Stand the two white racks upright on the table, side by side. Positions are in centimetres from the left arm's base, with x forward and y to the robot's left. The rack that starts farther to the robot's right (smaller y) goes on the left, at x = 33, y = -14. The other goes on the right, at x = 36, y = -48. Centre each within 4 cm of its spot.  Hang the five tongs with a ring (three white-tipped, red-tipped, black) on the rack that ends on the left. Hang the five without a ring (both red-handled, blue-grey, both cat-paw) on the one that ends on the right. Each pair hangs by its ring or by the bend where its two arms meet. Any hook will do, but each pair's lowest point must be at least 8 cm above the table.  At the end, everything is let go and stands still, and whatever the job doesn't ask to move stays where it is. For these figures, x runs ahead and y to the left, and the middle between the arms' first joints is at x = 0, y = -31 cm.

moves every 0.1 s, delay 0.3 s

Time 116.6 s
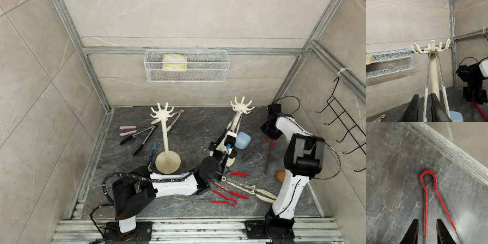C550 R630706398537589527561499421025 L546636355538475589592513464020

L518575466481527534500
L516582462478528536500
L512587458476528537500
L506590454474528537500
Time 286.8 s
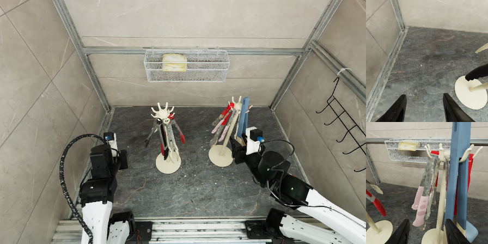C550 R556638349474513596596500527049 L433661344487556582599500515050

R567550494472514498500
R559541490475513501500
R549532488479511503500
R532521490484506504500
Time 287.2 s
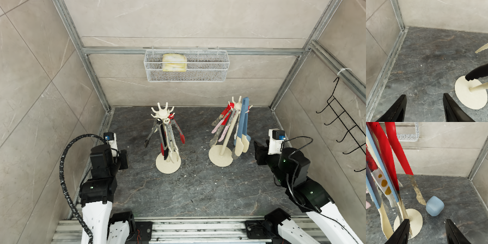C550 R584650350497534594600499504049 L433661344487556582599500515050

R520514493488502503500
R507507496492499503500
R499501498496497502500
R496497500498497502500
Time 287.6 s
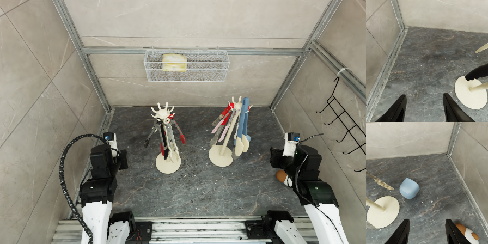C550 R603660347513552585599499485049 L433661344487556582599500515050

R498496500
R499495500
R499495501
R499496501
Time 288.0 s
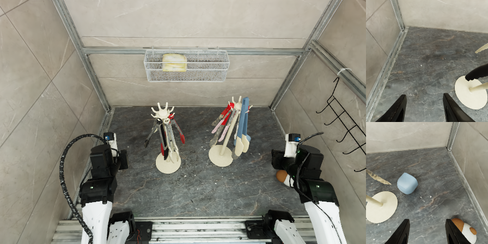C550 R604662346512556582599499486049 L433661344487556582599500515050

hold
hold
hold
hold
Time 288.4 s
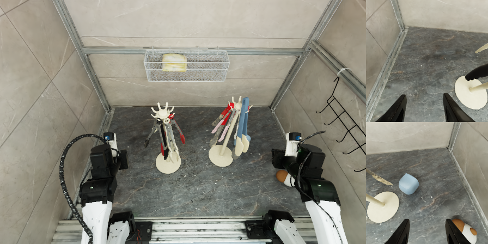C550 R604661346511556582599500487049 L433661344487556582599500515050

hold
hold
hold
hold
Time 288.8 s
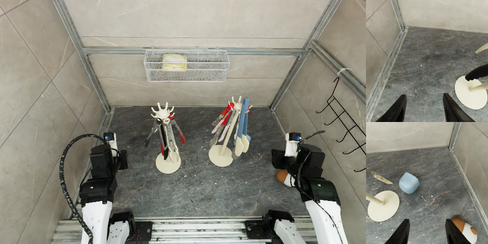C550 R603661346510556582599500487049 L433661344487556582599500515050

hold
hold
hold
hold
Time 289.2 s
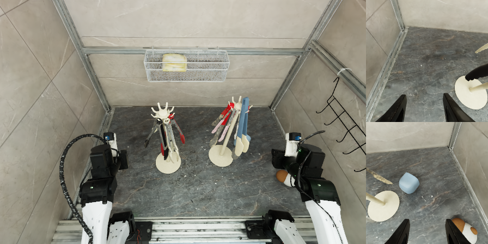C550 R603661346510556582599500487049 L433661344487556582599500515050

hold
hold
hold
hold
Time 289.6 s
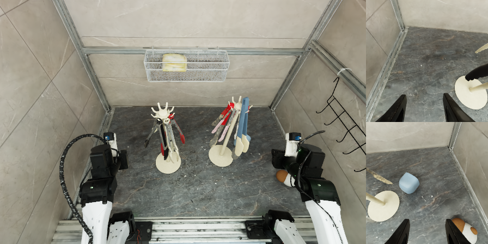C550 R603661346510556582599500487049 L433661344487556582599500515050

done
